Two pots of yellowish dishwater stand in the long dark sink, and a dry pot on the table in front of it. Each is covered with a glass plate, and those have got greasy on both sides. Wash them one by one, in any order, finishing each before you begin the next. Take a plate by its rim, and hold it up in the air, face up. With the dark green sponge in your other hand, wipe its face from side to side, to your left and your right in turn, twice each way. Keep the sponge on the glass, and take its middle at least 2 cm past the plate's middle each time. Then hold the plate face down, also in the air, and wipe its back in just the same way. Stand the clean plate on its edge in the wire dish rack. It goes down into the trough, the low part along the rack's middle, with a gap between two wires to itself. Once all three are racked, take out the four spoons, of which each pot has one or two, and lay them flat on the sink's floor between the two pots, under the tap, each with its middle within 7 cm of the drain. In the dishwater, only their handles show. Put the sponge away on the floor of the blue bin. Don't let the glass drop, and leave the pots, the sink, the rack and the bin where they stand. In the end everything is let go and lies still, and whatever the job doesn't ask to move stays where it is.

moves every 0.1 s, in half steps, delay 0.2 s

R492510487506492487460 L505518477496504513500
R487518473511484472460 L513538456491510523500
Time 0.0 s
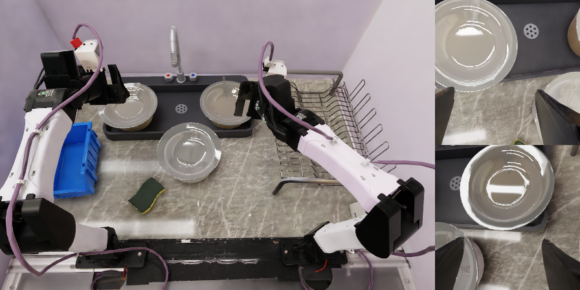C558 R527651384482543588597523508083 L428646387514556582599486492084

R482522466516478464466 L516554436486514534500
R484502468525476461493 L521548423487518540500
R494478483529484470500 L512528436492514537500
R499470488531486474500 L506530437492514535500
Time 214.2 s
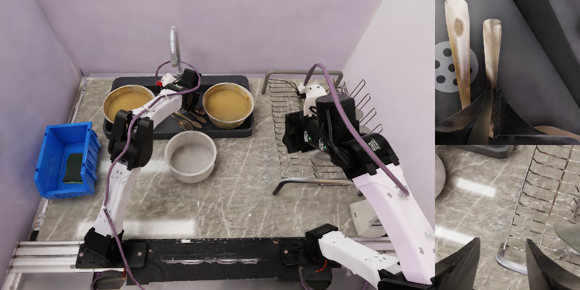C558 R552648352477563574596504527050 L474710431479576562556457571008

L501488510
L503492506
L505494505
L505494505
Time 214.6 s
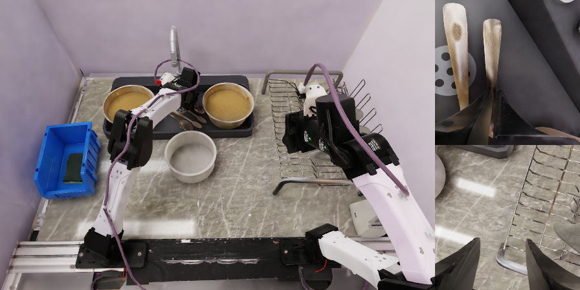C558 R552648352477563574596504527050 L473709432479576562556457571008

L505494505
L502496504
L502498502
L502498502
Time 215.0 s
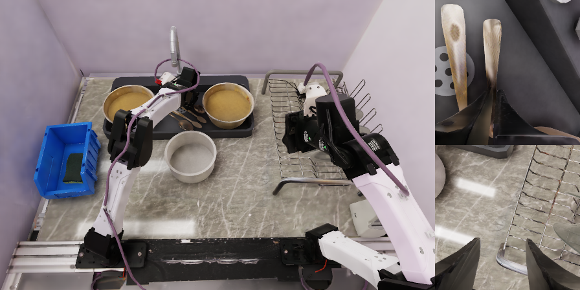C558 R552648352477563574596504527050 L474709432480575563556457570008

hold
hold
hold
hold
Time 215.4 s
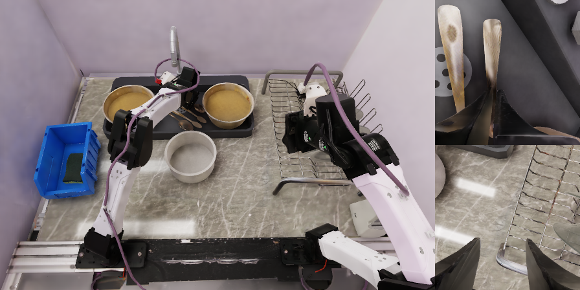C558 R553648352477563574596504527050 L474709433480575563556456570008

L502502498498500500514
L500502498498500500511
L500502498498500500510
hold
hold
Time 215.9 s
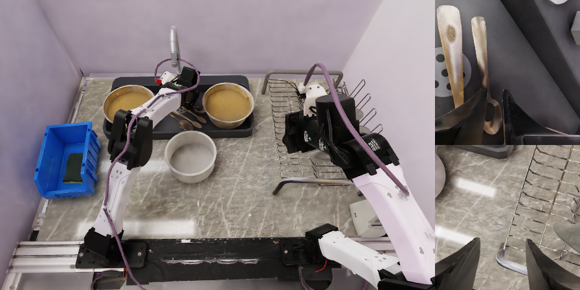C558 R553648352477563574596504527050 L474708433480575563556456570019

hold
L500472498514498500500
L500444498528498501500
L490424487537508506500
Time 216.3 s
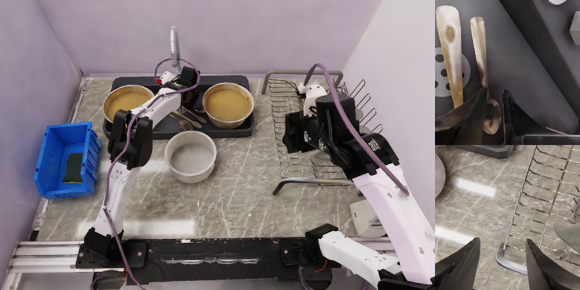C558 R553648352477563574596504527050 L474708433480574564556455570019

L482386484545518509500
L480358484550532512500
L478354483550540514500
L471368473541546521531
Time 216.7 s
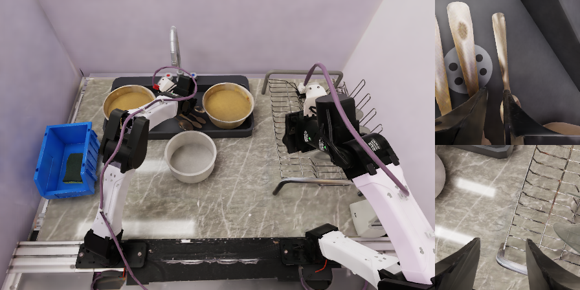C558 R553648352477563574596504527050 L471709428481570569561454564019

L463390462531548526531
L450406456518544534523
L447412448509540539500
L465428462506530530500
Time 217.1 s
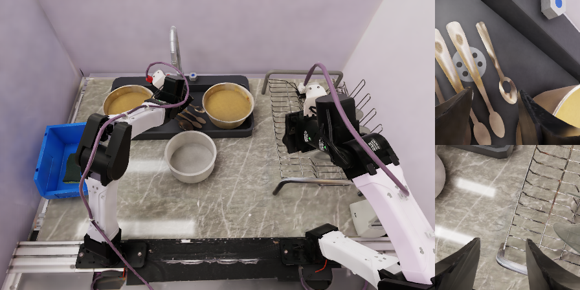C558 R553648352477563574596504527050 L467694422491558581577453543049

L464440454496528533500
L456458441487526538500
L459478447486520532500
L453474443486518532500
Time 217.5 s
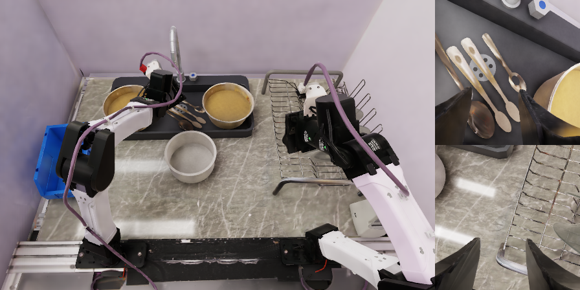C558 R553648352477563574596504527050 L463683417494555583589464530050

L455474445488518532500
L457478443488518532500
L464482454491514525500
L467486458493512521500
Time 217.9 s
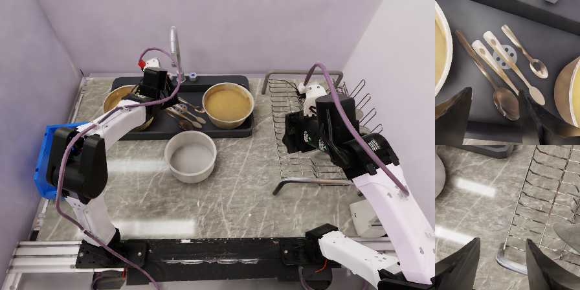C558 R553648352477563574596504527050 L458680411493559580595480523050

L469490461494510519500
L469492461494508519500
L472488465496506517500
L472486469498506514500
